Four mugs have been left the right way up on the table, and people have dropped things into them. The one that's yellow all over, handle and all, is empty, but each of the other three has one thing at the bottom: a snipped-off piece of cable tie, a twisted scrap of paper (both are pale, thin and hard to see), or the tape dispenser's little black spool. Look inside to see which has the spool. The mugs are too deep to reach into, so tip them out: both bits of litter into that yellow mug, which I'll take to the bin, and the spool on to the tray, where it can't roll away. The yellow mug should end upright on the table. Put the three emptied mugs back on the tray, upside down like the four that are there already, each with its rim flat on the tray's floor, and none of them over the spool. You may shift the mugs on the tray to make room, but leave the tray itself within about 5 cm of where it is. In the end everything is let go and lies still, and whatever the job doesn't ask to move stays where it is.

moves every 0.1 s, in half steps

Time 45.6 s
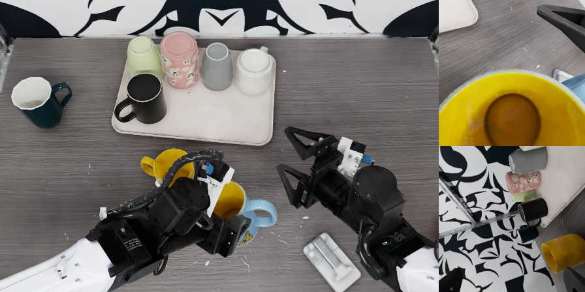C564 R526667327438525575503596471093 L500680303558567546579467448086

R503488482509498508500 L484400540490470440490
R503488482509498508500 L483400541493470440490
R501484483509498508500 L483400541493472440490
R497484481509498508500 L481400540495472439490
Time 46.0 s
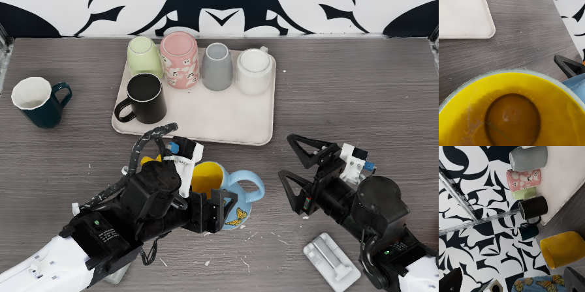C564 R526668324437522574502596473093 L494674309561560551579448468086

R494484481508496509500 L481400540495472439490
R494486481508498509500 L482400537496472440490
R494486481508498509500 L483400536497472439490
R491486481506498510500 L485402534499472440490
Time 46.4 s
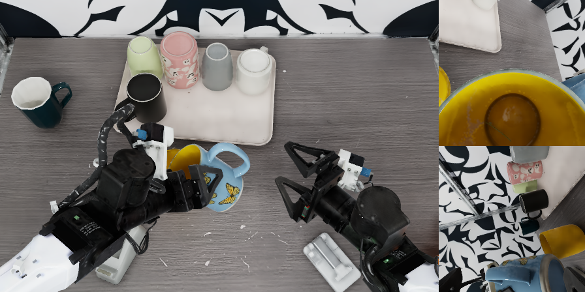C564 R525669321434519573501597475093 L488669315562554557571431488086

R491484484506500510500 L485406532499472440490
R493484485506502510500 L486406530500472439490
R494484487508504509500 L490410525502472441490
R495484488508504509500 L491412523503472439490
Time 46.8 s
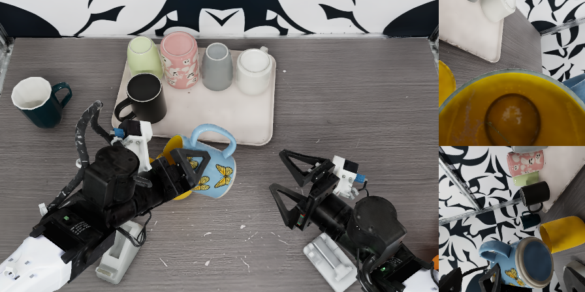C564 R522669317432517571499597476093 L485666319561548563558419506086

R495482491508504509500 L494414518503470439490
R495482491506504510500 L494416518504466441490
R493484492505504509500 L497418515509474452490
R493486492505506509500 L500416513515482463490
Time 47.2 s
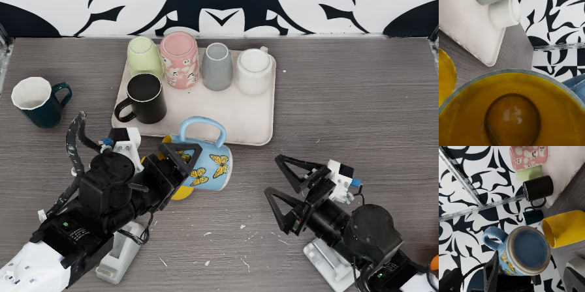C564 R520668315431514571497597478093 L483666321559544568542412521086

R492486494505506509500 L505416509522492470490
R493488495505506509500 L507420505523496475490
R492492497502506509500 L508422503524498479490
R492492497502506509500 L508424503524498479490
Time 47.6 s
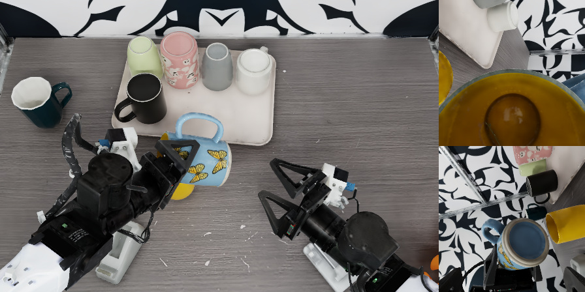C564 R517667313430511571494598480093 L482664321559541570537410522086

R492492497502506509500 L508430503524500482490
R493492498504506507500 L507444505519500486490
R492492499504506507500 L505466506513500491490
R490490498504506510500 L504482505507500496490
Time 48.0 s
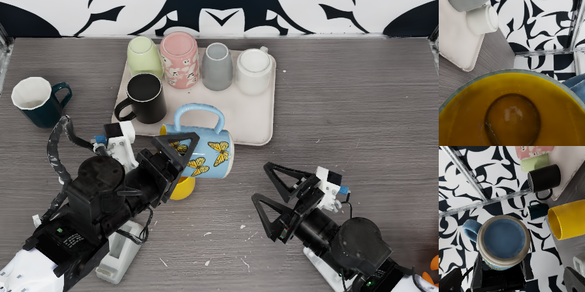C564 R514667311429508570492598481093 L483656322561531573531406514086

R489490499504506510500 L503492503
R492488499504506510500
R490486501504508510500
R490486501504508510500
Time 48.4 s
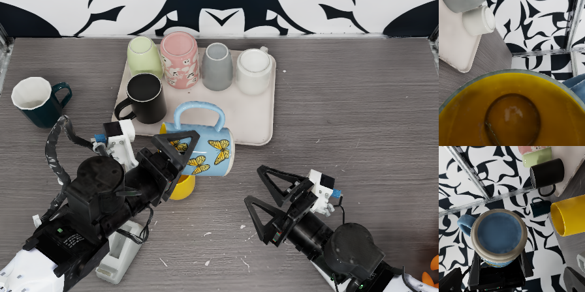C564 R511667310429506570490598482093 L483656322561530573531406513086

R489486502504506510500
R490484504504506510500
R488480505505506512500
R485476505506506513500
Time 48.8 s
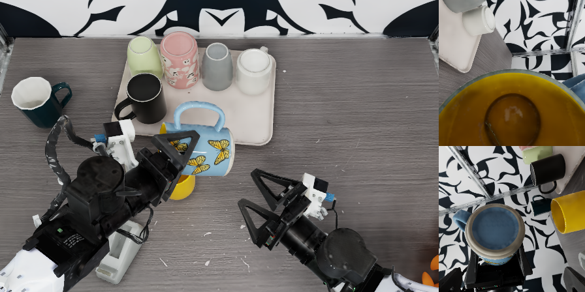C564 R508668309429505570488598482093 L483656322561530573531406513086

R484474506506506513500
R484470509506508516500
R489466509506508513500
R491466511506506516500
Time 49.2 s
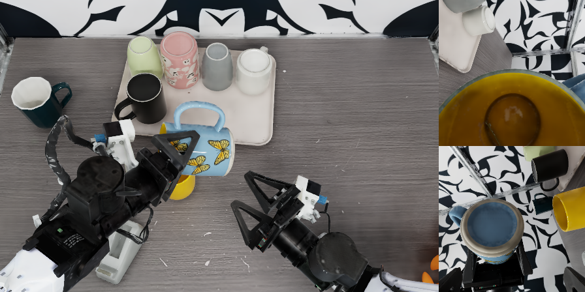C564 R506668308429503571486598483093 L483656322561530573531406513086

R491468511506506516500
R486472512505506515500
R485474510505506515500
R489470512506506516500
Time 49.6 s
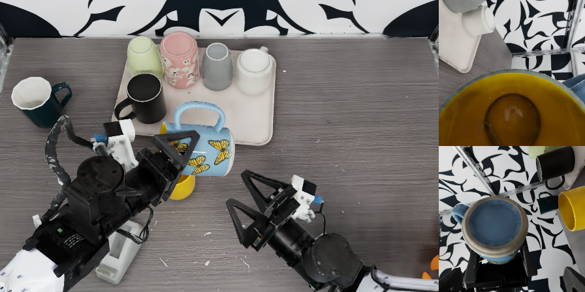C564 R504667309430499571482597484093 L483656322561530573531406513086

R492472512506506516500
R496474511506506513500
R498474510505504512500
R499476508504504510500
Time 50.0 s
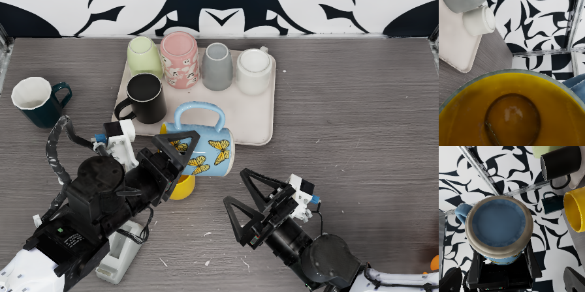C564 R503666309431496572479597486093 L483656322561530573531406513086

R498478507502504509500
R498482507501504507500
R498488507501502504500
R498494504
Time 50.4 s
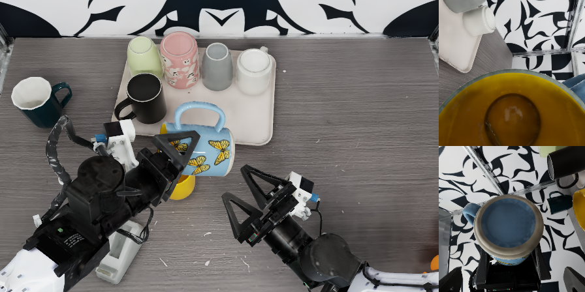C564 R503664310432493573476596487093 L483656322561530573531406513086

hold
hold
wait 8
R487500522
R473498542
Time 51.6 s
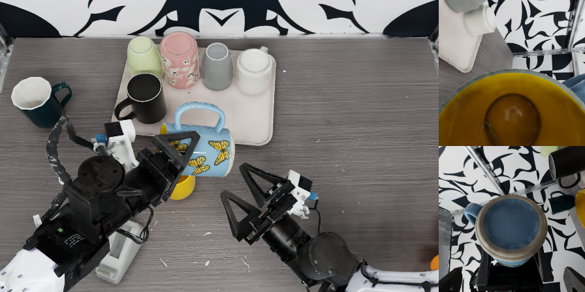C564 R501663312433492573476596488093 L483656322561531573531406513086

R462496554
R458496549
R460500537497494500500
R462502530496494498500
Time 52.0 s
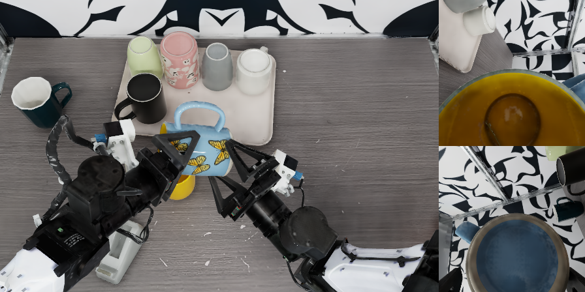C564 R495661321434491574474596489093 L483656322561530573531406513086

R470506523497494497500
R473504518497494497500
R478506514497494497500
R481506511
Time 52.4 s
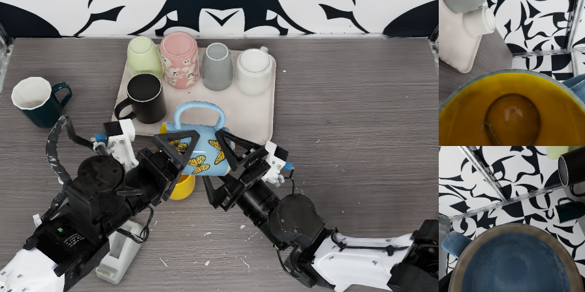C564 R492661325433492574475596488093 L483656322561530573531406513086

R484506509
R485508507
R490508504
R493508501
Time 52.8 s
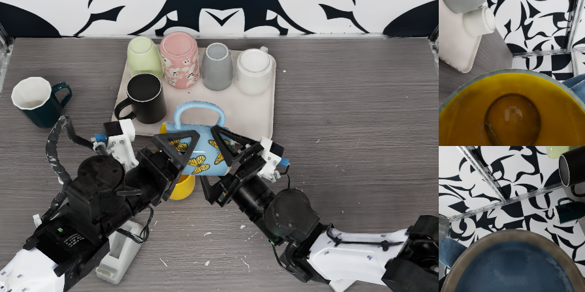C564 R490661326433492574475596487093 L483656322561530573531406513086

R496506498499496498474
R496506498499498498474
R496504498497498503482
R497502500497498503482
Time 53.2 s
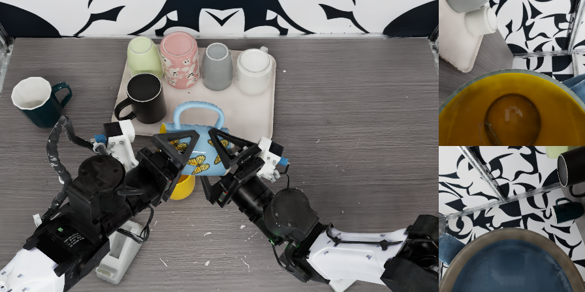C564 R490661326432493573477597488086 L483656322560531573530406515086

R498502501497498503482
L500498500503502500514
L500498500503502500508
L500498500503502500507
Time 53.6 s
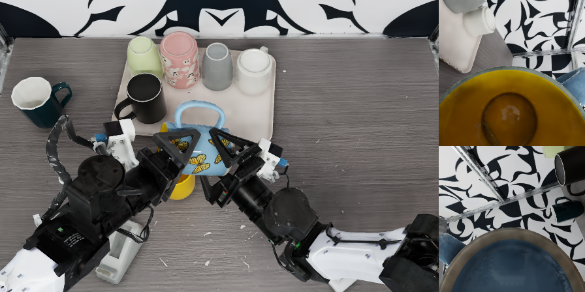C564 R490662327432494573475596485086 L483656322561530573531406513093

R499496498
R497496497
R497496497505500496490 L499504498
R499496498505500496490 L488498486
R500496500505500496490 L478494471
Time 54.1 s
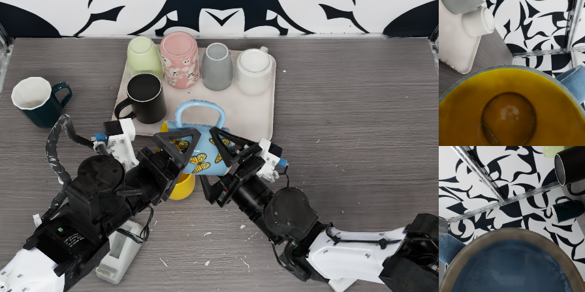C564 R490662327432493573474595485086 L483655322561530573532406512093

L461488452
L449486435
R515520511491496492490 L443488428
R525536523478490487490 L443496428493502501500
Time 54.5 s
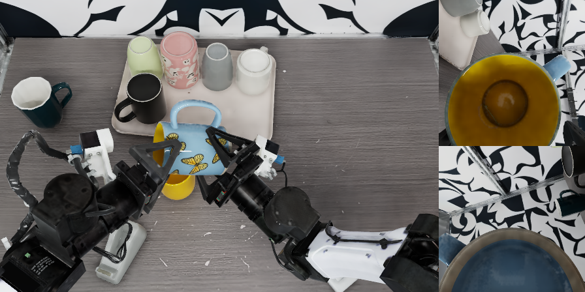C564 R488660326429490570474596487086 L477650315561526574529405510094

R524538522478490487490 L461510452490500504500
R521544519477484488490 L469528464488500508500
R512512505484478503490 L476570473473500515500
R507484502491474513490 L475586474469500519500
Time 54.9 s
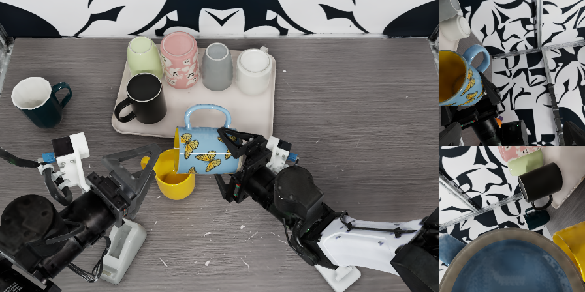C564 R496675332429516568491594468086 L471639308563515576523403500094

R505464503496478520490 L478586477468500517500
R498458501498480523490 L483580480470500518500
R492454499501482523490 L491586489468500517500
R487452498501482523490 L493586492469498516500
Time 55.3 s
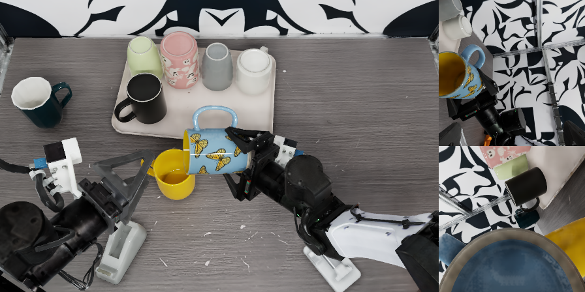C564 R499679333425522563494592460086 L470639305564515576523403500094

R487452500503484521490 L493582492472498516500
R487450503503484521490 L493580492472498516500
R489448509504488523490 L493580495472498516500
R488444510506488522490 L493576495473498515500
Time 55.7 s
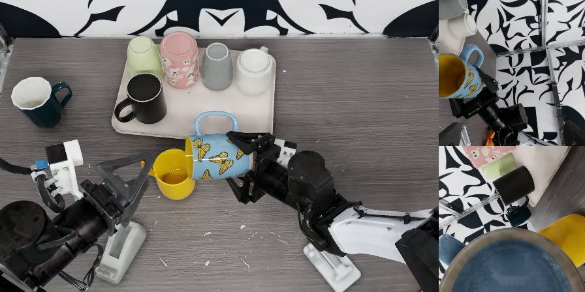C564 R500683333423527558497589454086 L469641305563518575525403503094

R485436510510490523490 L495566494476498512500
R481430509512490524490 L495556497481498511500
R481426509514492525490 L496542495485498507500
R480426507514494525490 L497524497491500505500
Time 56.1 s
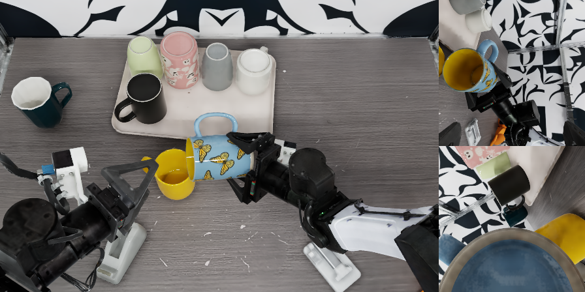C564 R500684332422529555498588452086 L469648305562528573530405511094

R481426509515494524490 L499510498
R482426510515496524490
R485430510515496521490
R490438506516498518490 L501494502
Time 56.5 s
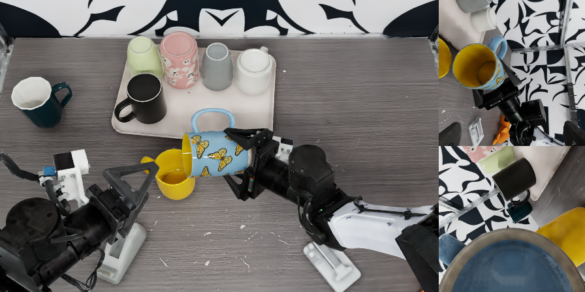C564 R499681333420525554495587452086 L469649304562530573531406513094

R494450505515498514490 L501494502
R497460503513500512490 L501494502
R500466503512500508490 L500494500
R500474503510502505490 L498494501
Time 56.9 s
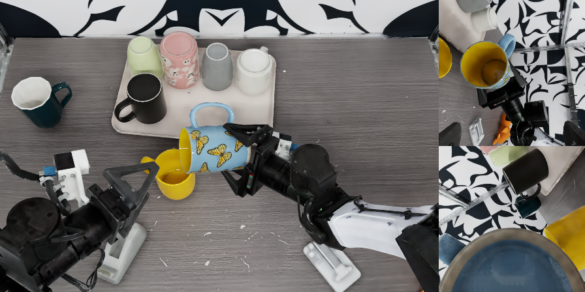C564 R498677334418519554491589455086 L469649304562530573531406513094

R501486502505502503490 L498494501
R501492502 L498494501
R503494500 L500494500
L500494500
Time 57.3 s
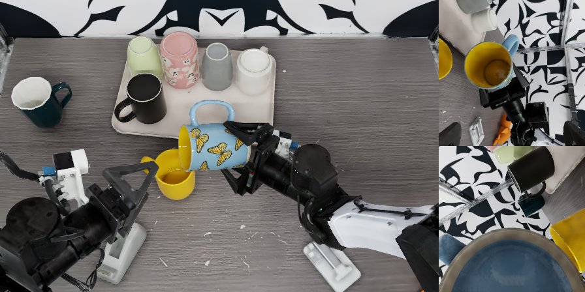C564 R498675334418516555489590457086 L469649305562530573531406513094

L500494500
L500494500
R500500506512498490490 L501496502
R498500510527498479490 L501496502
R492500512539496472490
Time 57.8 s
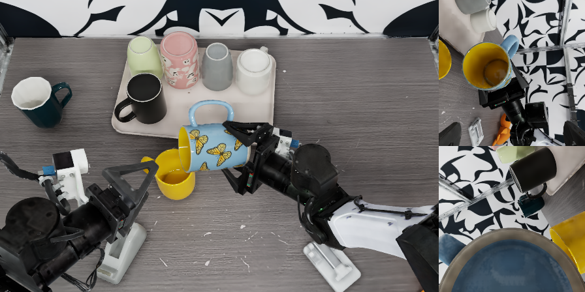C564 R497675334418516555493593463086 L469649305562529573530406512094

R489502515545494469490
R486506515547494465490
R486514515547492462490
R482520513547492462490
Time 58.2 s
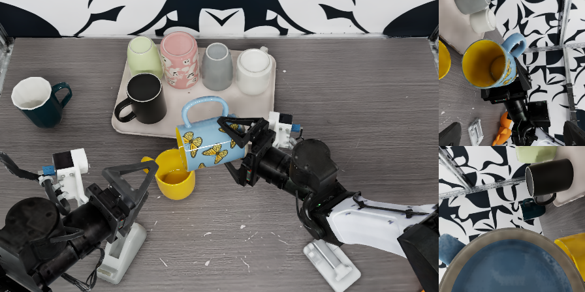C564 R497671337418513556506599486086 L469649305562529573530405512094

R479528510545492461490
R477526504545490461490
R475520498547490462490
R469512495548488464490
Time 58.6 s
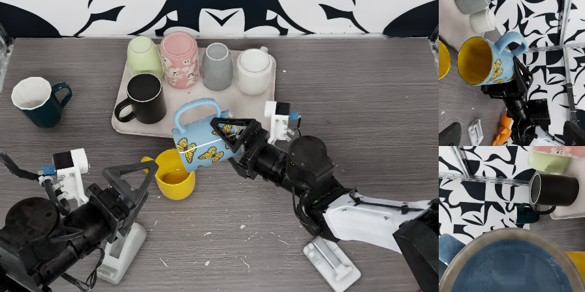C564 R495671338418513556521597510086 L469649305562529573530405512094

R465510490547488465490
R467510489548488467490
R468514488547488465490
R468514488549488465490
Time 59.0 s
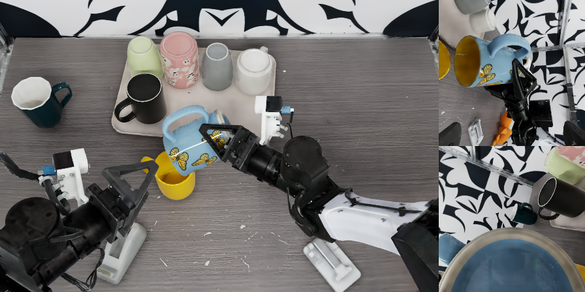C564 R492668337417510555533588534086 L469649305562529573530405512094

R465510488549488465490
R463510485551488467490
R464512483549488468490
R465514480548488467490
